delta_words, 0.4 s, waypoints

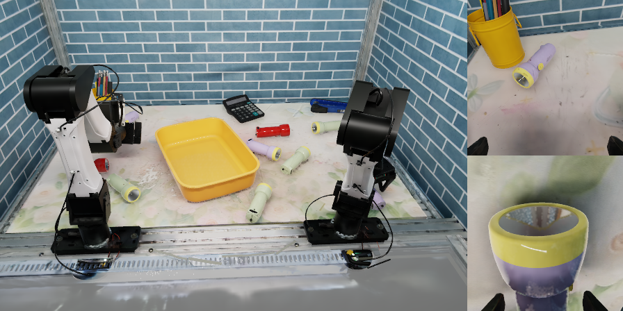R 387 635 744, 23 97 5, 94 -23 23, 62. L -357 568 971, -13 38 92, 99 12 9, 94. Camera 664, 0 57 82, 100 -1 0

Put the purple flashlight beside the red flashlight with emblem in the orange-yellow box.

R left 8 up 26 near 9 tipaway 0 close 62 L left 46 down 13 near 9 tipnear 24 ccw 8 tipright 8 close 32
